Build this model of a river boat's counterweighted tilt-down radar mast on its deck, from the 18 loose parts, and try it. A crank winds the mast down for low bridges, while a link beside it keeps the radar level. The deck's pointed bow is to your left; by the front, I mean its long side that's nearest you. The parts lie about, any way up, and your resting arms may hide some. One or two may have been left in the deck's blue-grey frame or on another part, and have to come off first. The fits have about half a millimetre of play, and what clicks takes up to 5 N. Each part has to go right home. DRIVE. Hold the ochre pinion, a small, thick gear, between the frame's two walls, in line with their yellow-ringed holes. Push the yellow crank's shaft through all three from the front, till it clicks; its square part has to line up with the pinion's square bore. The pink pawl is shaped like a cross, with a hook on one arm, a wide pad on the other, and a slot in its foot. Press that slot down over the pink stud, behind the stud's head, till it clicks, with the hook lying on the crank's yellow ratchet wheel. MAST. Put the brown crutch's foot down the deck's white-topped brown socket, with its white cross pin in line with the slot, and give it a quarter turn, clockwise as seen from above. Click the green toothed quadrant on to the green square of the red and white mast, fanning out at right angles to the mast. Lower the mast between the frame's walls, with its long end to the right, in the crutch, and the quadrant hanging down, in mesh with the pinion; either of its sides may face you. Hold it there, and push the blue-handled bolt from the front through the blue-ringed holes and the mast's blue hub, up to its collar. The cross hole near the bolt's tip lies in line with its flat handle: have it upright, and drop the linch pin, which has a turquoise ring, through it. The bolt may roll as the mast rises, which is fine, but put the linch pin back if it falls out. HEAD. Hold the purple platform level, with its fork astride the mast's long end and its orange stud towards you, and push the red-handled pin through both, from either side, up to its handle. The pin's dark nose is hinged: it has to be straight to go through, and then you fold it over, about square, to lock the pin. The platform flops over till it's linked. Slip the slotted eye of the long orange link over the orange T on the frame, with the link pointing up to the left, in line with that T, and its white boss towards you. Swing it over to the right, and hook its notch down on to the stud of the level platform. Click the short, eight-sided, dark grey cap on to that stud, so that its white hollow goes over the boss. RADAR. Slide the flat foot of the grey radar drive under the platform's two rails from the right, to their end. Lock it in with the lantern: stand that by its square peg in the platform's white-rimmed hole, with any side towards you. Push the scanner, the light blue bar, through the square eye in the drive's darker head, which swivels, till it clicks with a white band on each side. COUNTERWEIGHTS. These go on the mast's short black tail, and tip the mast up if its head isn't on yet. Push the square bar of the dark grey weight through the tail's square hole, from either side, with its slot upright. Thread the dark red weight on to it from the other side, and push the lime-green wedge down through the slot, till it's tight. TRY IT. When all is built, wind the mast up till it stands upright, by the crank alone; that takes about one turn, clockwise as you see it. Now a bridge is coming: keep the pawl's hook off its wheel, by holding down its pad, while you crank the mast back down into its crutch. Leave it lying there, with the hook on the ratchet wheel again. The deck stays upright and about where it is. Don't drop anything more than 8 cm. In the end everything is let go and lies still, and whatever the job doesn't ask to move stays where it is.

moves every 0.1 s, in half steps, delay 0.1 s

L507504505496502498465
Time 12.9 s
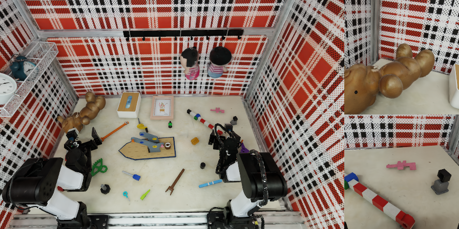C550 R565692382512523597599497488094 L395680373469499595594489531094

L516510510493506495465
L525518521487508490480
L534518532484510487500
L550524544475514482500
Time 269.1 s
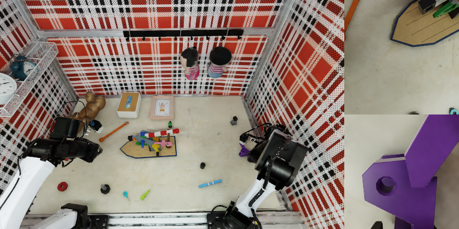C550 R601717356487598514574500567036 L425670341521586546591500458024

hold
hold
R502500499500500500464
R500500500500500500464
R500500500500500500485
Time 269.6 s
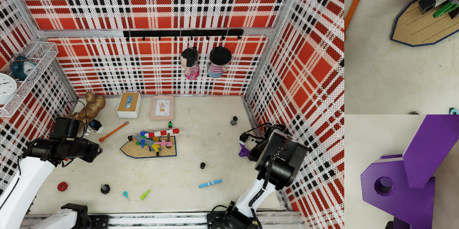C550 R602717357487598514574500567016 L425670341521586546591500458024

R500502497498500501485
R500500497498500501485
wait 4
R499490498 L510492512506498495535
R500482497 L522484523512496493535
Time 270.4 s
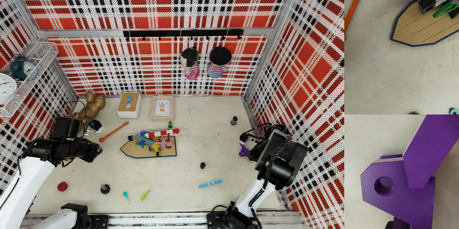C550 R602717356487598514574500567016 L425669341521586546591500458040

R497460500 L543462552524488482518
R495438504503498497490 L560442575535480473500
R472418507510490500490 L581422597544474459500
R445402506518484500490 L595406608552468449500
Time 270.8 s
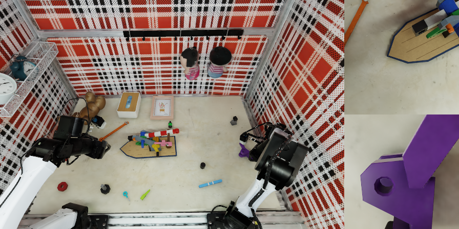C550 R600715355485598511574504567016 L431666347525580554592497461058

R401390506525474505490 L621404599552476441500
R369390508532466510490 L641408586551484437500
R341402502531458518490 L656432553544496440500
R330412498530456524490 L665456527539506444500
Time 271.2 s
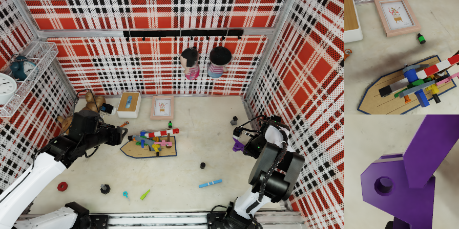C550 R586700356483597519564497577016 L451655359539558571592483463058

R328418500531454528490 L665474493534516451500
R325420502533452530490 L662480470534522453500
R322424505531452534490 L644484451531524459500
R322426508531452537490 L629486440528524461500
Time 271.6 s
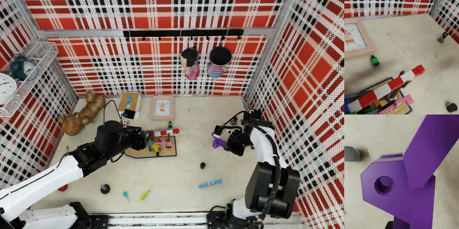C550 R559689356467591524541492591016 L478656355558540571581472449058

R323430509526454538490 L609488428526524465500
R327428517528454539490 L597494419523524468500
R345428523526460538490 L586502403521526469500
R360430528525466536490 L580508390520526471500
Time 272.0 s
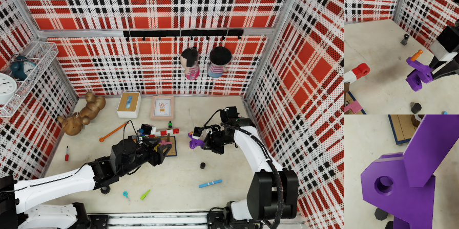C550 R532682354448583517517490598016 L497659341574526562568469433058

R393444531520478530490 L569516370517528468500
R416454528516484526490 L560518359514528467500
R449458527514492520490 L540516373504514458500
R468460524514496517490 L527512389492502450500
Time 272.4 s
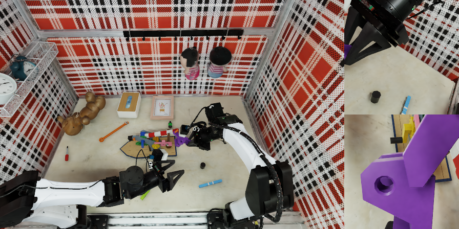C550 R517679356438577513505488599016 L509667318586516548551468420058

R480462519514498514490 L509496477472468438500
R483464517513498513490 L496480555455440431500
R484466516512498511490 L479462634448418428500
R484466516513498510490 L470450670448410428500
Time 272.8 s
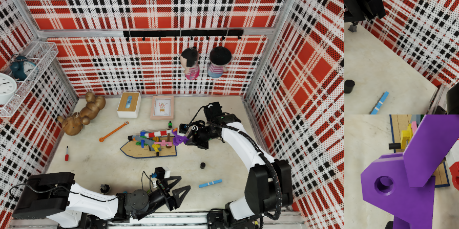C550 R515678357436576513505487599016 L514673314580505560553446434058

R486470514512498508490 L457458674456416435500
R491478508508498506490 L449480657464424447500
R494486502507500505490 L451506613472444466500
R497490500 L460516583479458478500
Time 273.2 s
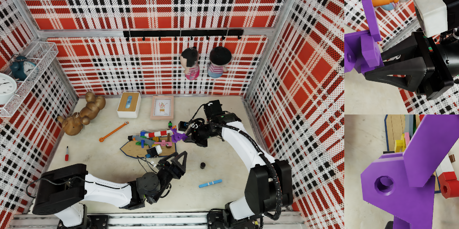C550 R514675359433573515505483598016 L510665338553498585553422466058

R500494497 L470518551485472489500
R502500496 L480520532489480496500
R502506496 L488520517493488501500
R502508496 L492518509496494501500
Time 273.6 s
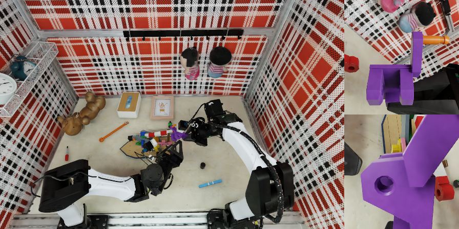C550 R513673359432571518505481598016 L506665347539500592551416479058

R502508496 L495518507
R502508496 L495518504
R502508496 L497518503
R502504499 L497516503
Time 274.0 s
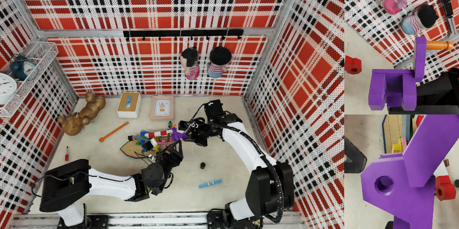C550 R513674359432572517505481598016 L506666348538501593551416480058

L497514503
L496508501
L497506500
L499506498
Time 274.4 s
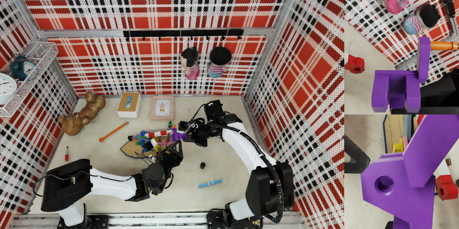C550 R513674359432572517505482598016 L506667348537501593551416481058

L499506498
L499506498
L499506498
L499504498
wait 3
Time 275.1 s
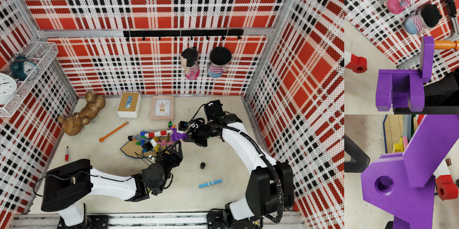C550 R513674359432572517505482598016 L505667348537502593551416481058

hold
L502500506
L506502513
L508502522
L513498528
L519488529
L522482526502504496500
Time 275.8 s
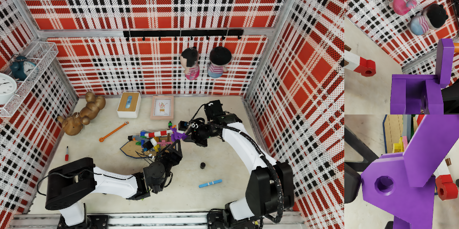C550 R514674360433572518506481598016 L505670351536504593554418483058

R499500496 L520480527503504495500
R497500490 L519480529503504495500
R494500487494494502490 L517480527503504495500
R492500484493494504490 L519478526503504495500
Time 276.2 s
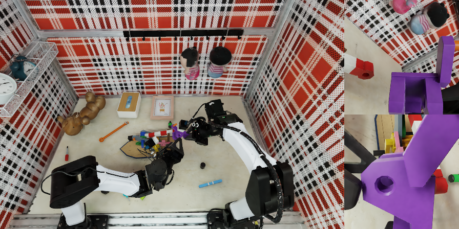C550 R515674362435573522508478597016 L506671354536504593554418483058

R488498479493492504490 L516478526503502495500
R486500477491492505490 L515478524
R484502474491490505490 L514480523
R488498486497494505490 L509482514
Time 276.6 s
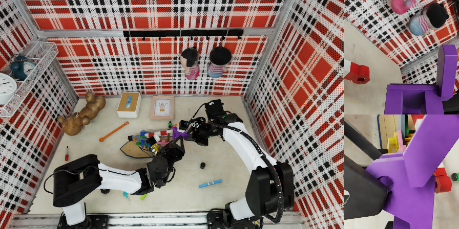C550 R514674359434573517506482598016 L507670357535503594553417483058

L513486503
R499500506 L514486501
R501500507 L513486503
R501500507 L511486501
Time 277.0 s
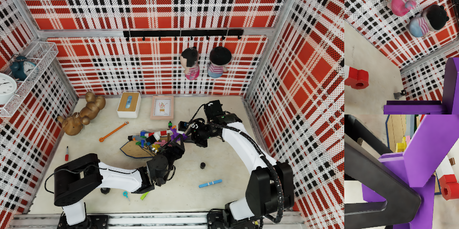C550 R513674358433572515505483598016 L508669357536503593553417482058

R502502509 L506490501
R504502507 L503496500
R504502505
R503504503
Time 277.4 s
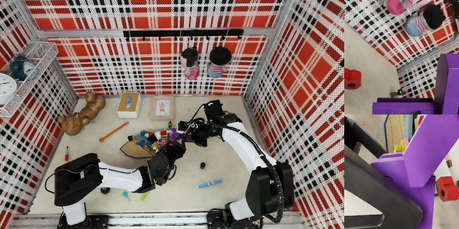C550 R513674359432572517505482598016 L509668357537502593552416481058

R503504500
R502504499
R502504499
hold
